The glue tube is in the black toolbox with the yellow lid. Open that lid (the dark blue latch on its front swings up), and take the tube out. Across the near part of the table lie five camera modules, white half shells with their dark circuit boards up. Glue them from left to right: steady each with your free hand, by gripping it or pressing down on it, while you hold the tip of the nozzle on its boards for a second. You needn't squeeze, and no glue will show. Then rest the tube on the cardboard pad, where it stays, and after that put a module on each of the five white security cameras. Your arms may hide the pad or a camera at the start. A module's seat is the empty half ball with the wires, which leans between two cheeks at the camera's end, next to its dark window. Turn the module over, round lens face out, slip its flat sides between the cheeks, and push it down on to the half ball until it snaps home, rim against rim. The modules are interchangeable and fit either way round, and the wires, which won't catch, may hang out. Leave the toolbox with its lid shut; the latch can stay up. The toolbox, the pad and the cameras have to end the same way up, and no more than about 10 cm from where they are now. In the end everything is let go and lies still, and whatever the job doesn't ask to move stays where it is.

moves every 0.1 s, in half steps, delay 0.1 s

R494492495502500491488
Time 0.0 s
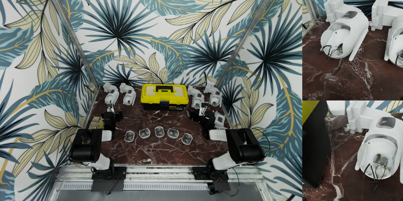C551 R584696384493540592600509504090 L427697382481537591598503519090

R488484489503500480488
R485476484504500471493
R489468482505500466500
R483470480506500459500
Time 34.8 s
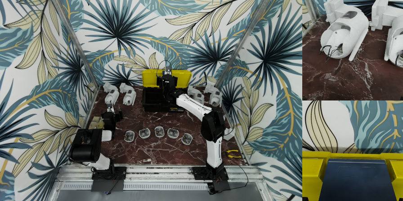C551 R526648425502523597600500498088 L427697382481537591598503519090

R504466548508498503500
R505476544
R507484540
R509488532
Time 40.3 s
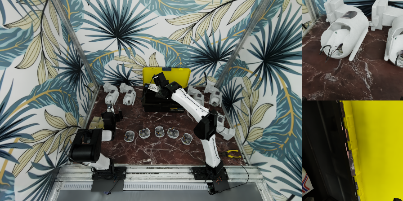C551 R515660407499568574518428567077 L427697382481537591598503519090

R496510482494492478500
R491508486494490478500
R492508484494492481500
R496506485496496485500
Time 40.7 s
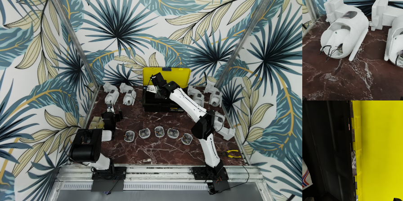C551 R513661406501569572509428569077 L427697382481537591598503519090

R504506488497498488500
R504504491499500492500
R505502494499500494500
R505502494
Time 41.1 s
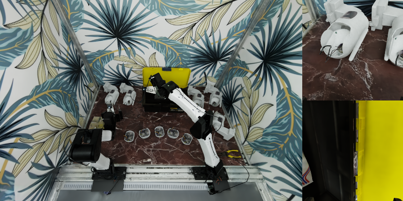C551 R513662405502570571505429570077 L427697382481537591598503519090

R502502494
R502502494
R502502494
R502502497
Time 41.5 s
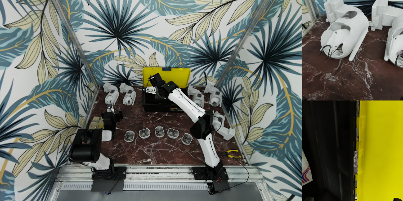C551 R513662405503570571504429570077 L427697382481537591598503519090

R502502497
hold
R501496498
R501494498
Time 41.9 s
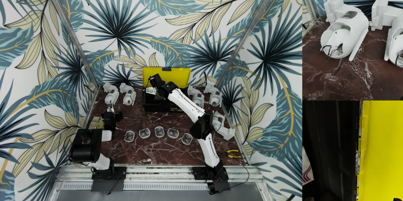C551 R513663405504571571503429571077 L427697382481537591598503519090

R500492500
R500492500
R500490500
R500490500
R500490500
R500490500
R500490500
R500490500
R500490500
R500492500
R500492500
R500492500
R500492500
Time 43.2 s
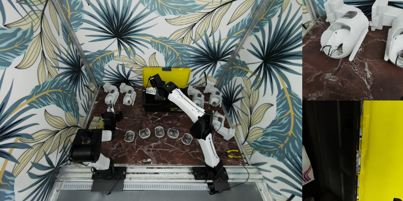C551 R513663405504571570503429571077 L427697382481537591598503519090

R500494500
hold
hold
hold
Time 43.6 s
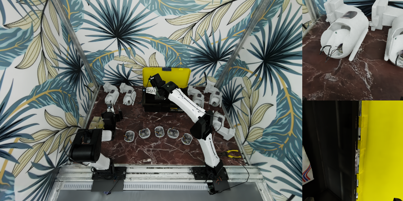C551 R513662404504571571504429571077 L427697382481537591598503519090

hold
R502502501497506508480
R503504500496512515480
R504508498494518521489
R506520499489520524500
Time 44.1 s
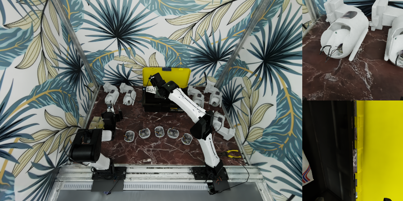C551 R513660404503570571508429570057 L427697382481537591598503519090

R507520498487524530500
R506518499488528536500
R509518502487532540500
R510516503486534542500
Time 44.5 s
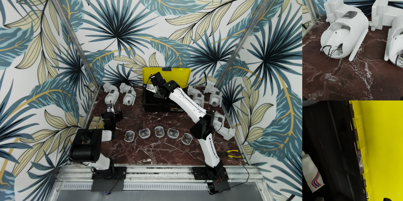C551 R513660404500572569526433570057 L427697382481537591598503519090

R512522501483536542500
R510530500482536541500
R510538500480536540500
R508540499478536539500
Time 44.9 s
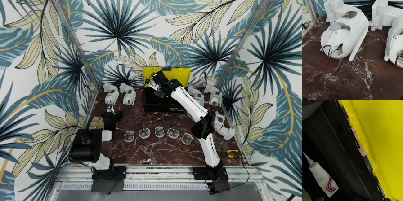C551 R515660404496575566550444566057 L427697382481537591598503519090

R507536500480536540500
R506532502480538540500
R505526504482538541500
R506520502483538540500
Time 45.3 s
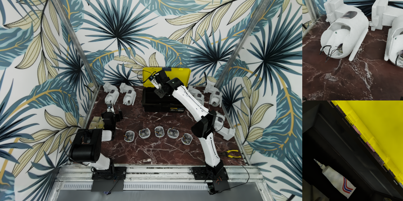C551 R516660403492578562570460559057 L427697382481537591598503519090

R506536502480538537500
R507548500475536536500
R509546502475538536500
R509544502475538536500
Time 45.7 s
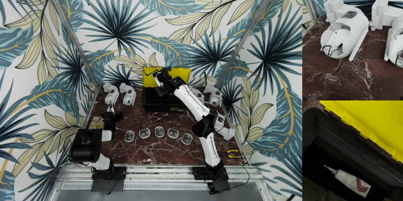C551 R517660403487579560585478547057 L427697382481537591598503519090

R507544500475538534500
R504540501475538534500
R503534502476538535500
R504530505477540538500
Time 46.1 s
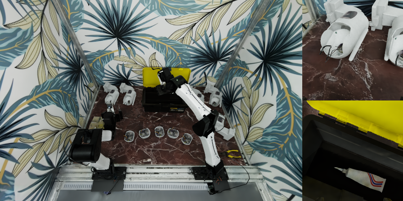C551 R518660403483581556595497532057 L427697382481537591598503519090

R506550505472540534500
R509560502469540532500
R508558503470540530500
R505558504470538530500
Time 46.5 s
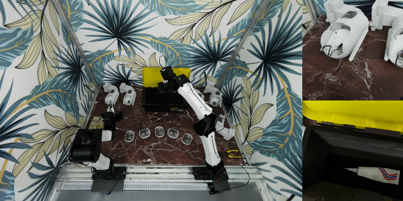C551 R519660403478582554598517513057 L427697382481537591598503519090

R505556504470538530500
R504554505469540532500
R505550504469540532500
R505544504470540533500
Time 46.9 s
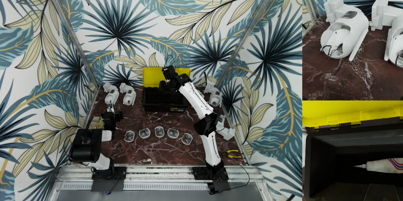C551 R520660403474582551594534493057 L427697382481537591598503519090

R505552504470540530500
R506560502467540528500
R506560502465540526500
R506556502465540526500
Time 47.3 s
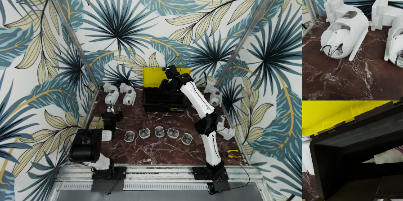C551 R521661403470582548584547473057 L427697382481537591598503519090

R508556503465540526500
R505556506465540526500
R505552506466540529500
R504546505466540529500
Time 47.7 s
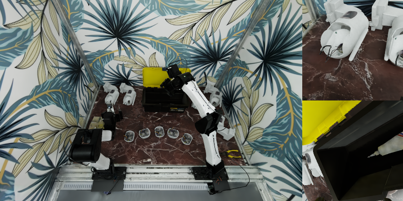C551 R522661403466582545569554453057 L427697382481537591598503519090

R505554504464540528500
R506562502462538527500
R506562502461538526500
R507562500459540524500
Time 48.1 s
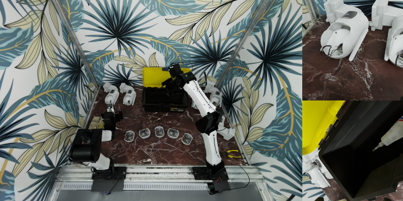C551 R523662403462582542550557435057 L427697382481537591598503519090

R506552502462540524500
R505554504462540524500
R505548504464540525500
R506544505462540527500
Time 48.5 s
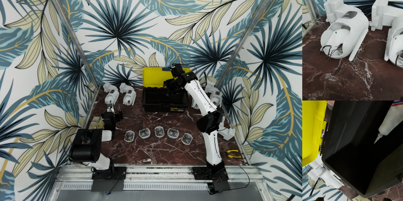C551 R523663402458582540529553420057 L427697382481537591598503519090

R505552506462538524500
R505560506463534522500
R505588514462528517500
R504618521462522511500
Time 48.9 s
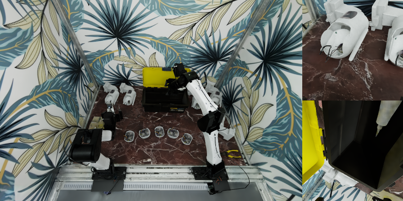C551 R524663403455581538507546411057 L427697382481537591598503519090

R504618525467516508500
R502628527469510504500
R501632526472506501500
R502626524474504501500
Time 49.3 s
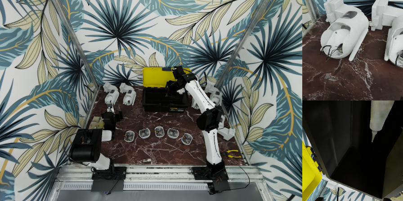C551 R525672406454582533498536407057 L427697382481537591598503519090

R502620521477502500500
R504608518480502500500
R504588511483500500500
R505584506484500498500
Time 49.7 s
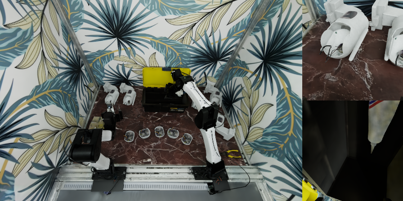C551 R525682409453583530497532405057 L427697382481537591598503519090

R505584504482500497500
R505586504482500497500
R508588503481500496500
R508582503482502497500
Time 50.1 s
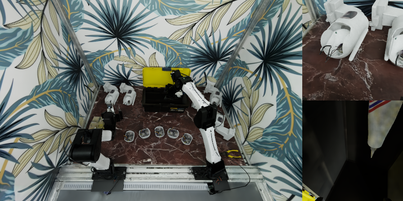C551 R524685410453584528497530405057 L427697382481537591598503519090

R509576504484502498500
R509570504486502499500
R508570503486500499500
R507570500485500496500
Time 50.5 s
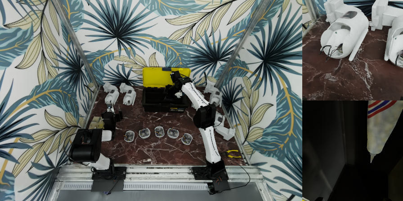C551 R525688411453584527496529404057 L427697382481537591598503519090

R507570498485500496500
R507564498485500496500
R507560498487500498500
R507560498485500496500
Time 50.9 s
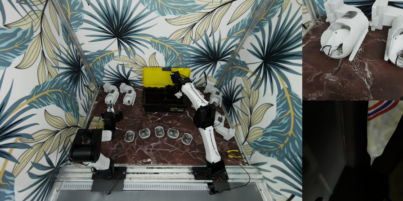C551 R525689411454584527496528404057 L427697382481537591598503519090

R505554496487500498500
R505536496491500498500
R504510495
R502496494
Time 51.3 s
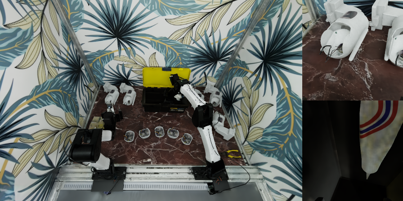C551 R525697411455586522496523403057 L427697382481537591598503519090

R500496493
R501496496
R501490498
R500488500
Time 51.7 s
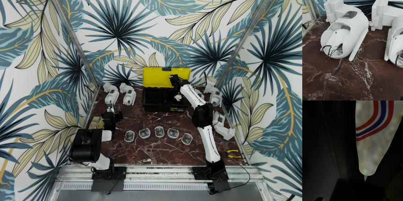C551 R526698411455587521496521402057 L427697382481537591598503519090

R500488500
R500488500
R500488500
R500488500
R500488500
R500488500
R500490500
R500492500
hold
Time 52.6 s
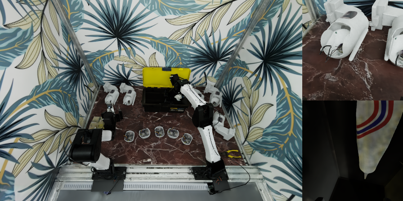C551 R526697411455587521496522403057 L427697382481537591598503519090

hold
R500504500
R500504500
R499526502494500501500
R498546503490500503500
R498568503488500503500
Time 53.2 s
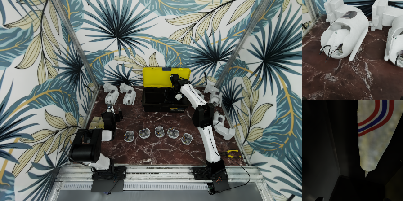C551 R526696411454586522496522403057 L427697382481537591598503519090

R498586503483500502500
R499588502484500501500
R498592499483500500500
R498582499486500499500
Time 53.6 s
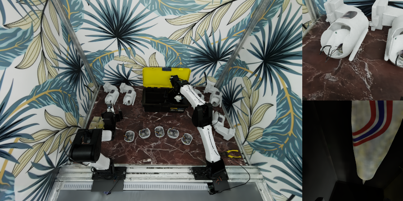C551 R526701411453586518496518402057 L427697382481537591598503519090

R498576499487500500500
R498572499487500500500
R501570498487500500500
R500570497487500498500
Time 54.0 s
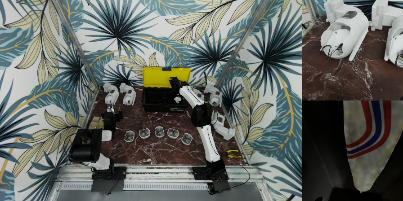C551 R525705410453587515496515401057 L427697382481537591598503519090

R500570497488500499500
R500566497488500499500
R500560497488500499500
R501562496488500499500
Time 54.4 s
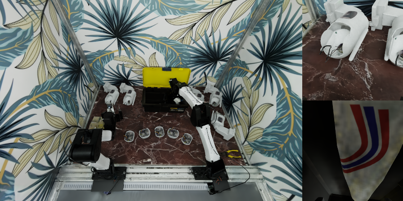C551 R525709410453587513496513401057 L427697382481537591598503519090

R502558497488500499500
R501548498491500498500
R501544498493500500500
R500540500493500500500
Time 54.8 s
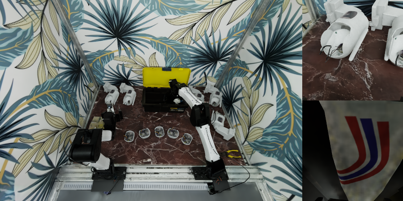C551 R525711410453587512497511401057 L427697382481537591598503519090

R501542498493500500500
R501542498493500500500
R501538498494500498500
R501524498
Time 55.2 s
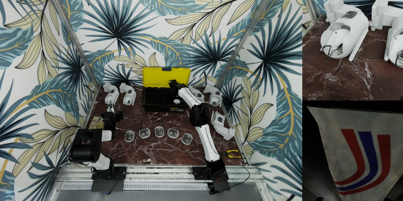C551 R526715410453588510497509400057 L427697382481537591598503519090

R500508500
R498498503
R498498503
hold
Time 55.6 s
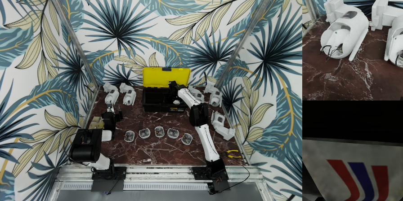C551 R526717409453588508497508400057 L427697382481537591598503519090

hold
hold
hold
R500500500500502500492
R501500498500502500492
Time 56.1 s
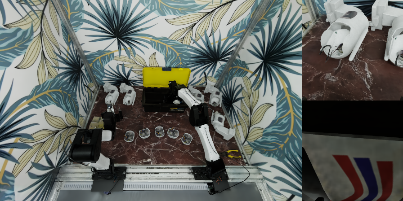C551 R526716410453588509497508400055 L427697382481537591598503519090

R501500498500502500484
R502500497498502499484
R502498497498500499484
R501496498500500500484
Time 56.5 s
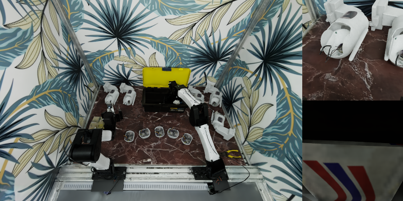C551 R526717410453588509497508400037 L427697382481537591598503519090

R500496500500502500492
R500496500500500500492
R501496498500500500492
hold
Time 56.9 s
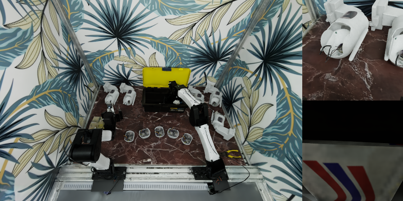C551 R526717410453588509497508400036 L427697382481537591598503519090

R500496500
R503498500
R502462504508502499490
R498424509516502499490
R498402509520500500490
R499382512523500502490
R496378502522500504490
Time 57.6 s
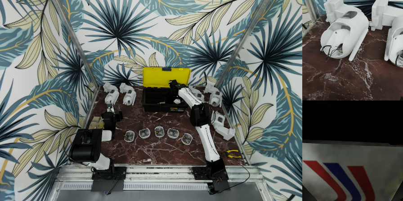C551 R527712411454588513496513401033 L427697382481537591598503519090

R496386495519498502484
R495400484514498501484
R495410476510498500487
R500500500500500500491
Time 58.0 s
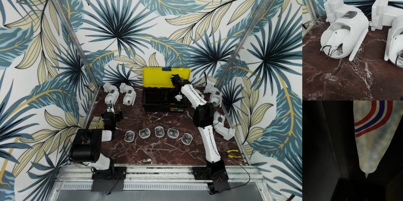C551 R527697411453586521495521402010 L427697382481537591598503519090

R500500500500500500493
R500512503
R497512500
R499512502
